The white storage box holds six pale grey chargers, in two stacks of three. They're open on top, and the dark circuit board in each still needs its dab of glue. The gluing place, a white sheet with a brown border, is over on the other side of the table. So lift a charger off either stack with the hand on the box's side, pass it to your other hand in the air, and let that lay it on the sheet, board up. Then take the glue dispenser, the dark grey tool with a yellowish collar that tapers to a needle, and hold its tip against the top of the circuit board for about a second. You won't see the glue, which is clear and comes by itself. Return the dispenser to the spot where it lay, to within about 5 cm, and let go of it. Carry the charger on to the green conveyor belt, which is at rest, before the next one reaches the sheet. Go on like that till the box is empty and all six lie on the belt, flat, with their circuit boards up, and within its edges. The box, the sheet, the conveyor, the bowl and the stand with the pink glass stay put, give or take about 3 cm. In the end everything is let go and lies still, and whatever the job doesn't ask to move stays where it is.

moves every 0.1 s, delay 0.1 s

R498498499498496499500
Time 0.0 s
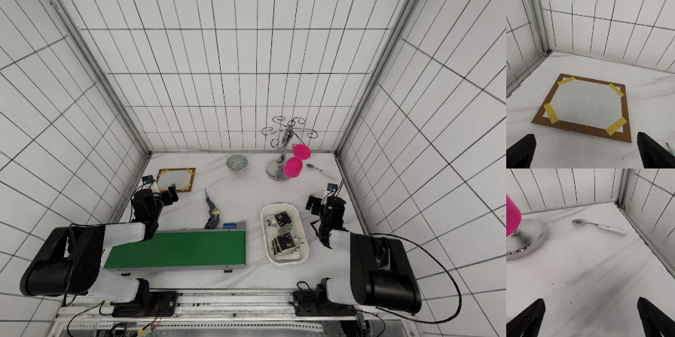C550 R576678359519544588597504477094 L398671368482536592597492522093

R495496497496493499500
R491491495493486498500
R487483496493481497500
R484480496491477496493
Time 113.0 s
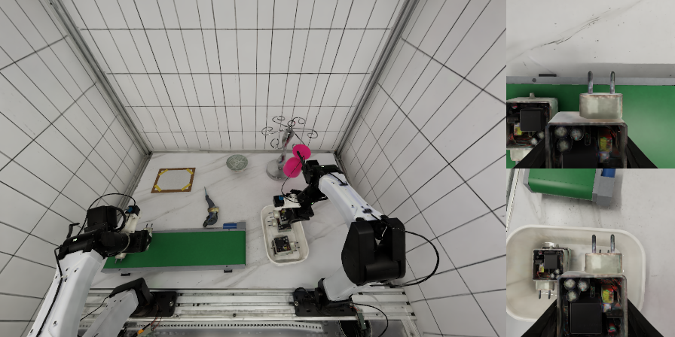C550 R531665331454588491483501599059 L396672308497593536600501504058

L505508485
L505509489
L504507493
L503502497503501499490
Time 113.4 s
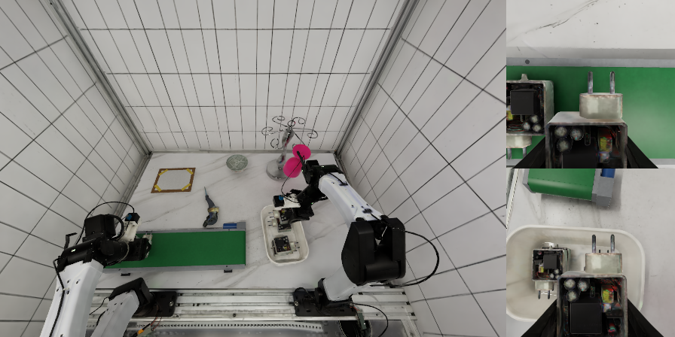C550 R531665332454588491483501599059 L397675303498594535600501503058

L503503499503501499490
L502503501503501499490
L501504503503501499490
L501502504504501500490
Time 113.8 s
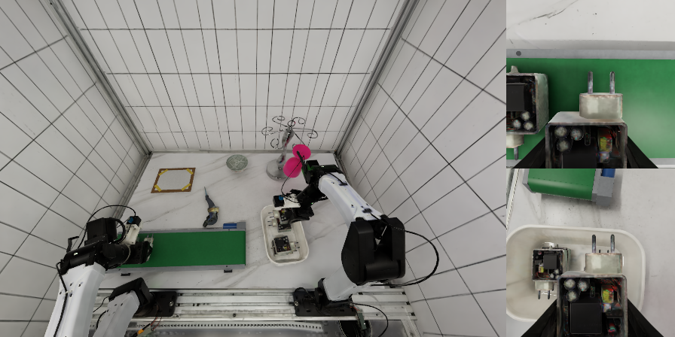C550 R531666332454588491483501599059 L397678301499594533600500503058

L500499505505501500490
L500497505505501500490
L500495506505501500490
L501495505504501500490
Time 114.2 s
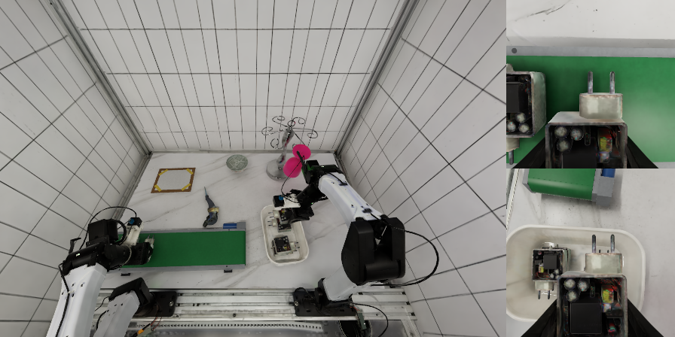C550 R531666332454588491483501599059 L397679301498594534600500504058

L501495505504501500490
L501495504504501500490
L501496504503501500490
L501497503
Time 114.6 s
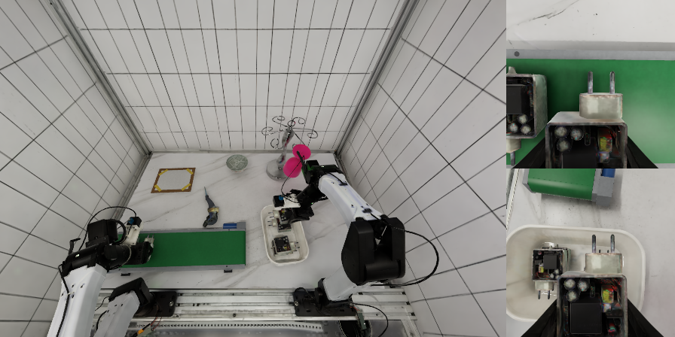C550 R531666332454588491483501599059 L397679302498593536600501503058

L500498502
L500498501
L500498501
hold
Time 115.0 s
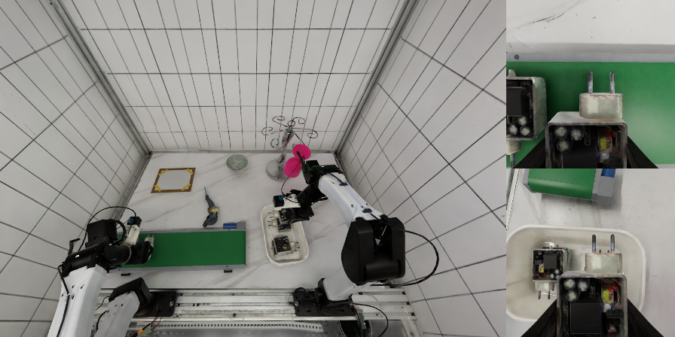C550 R531666331454588491483501599059 L397678302499593537600500503058

hold
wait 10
L500507501
L500513502
L500516501
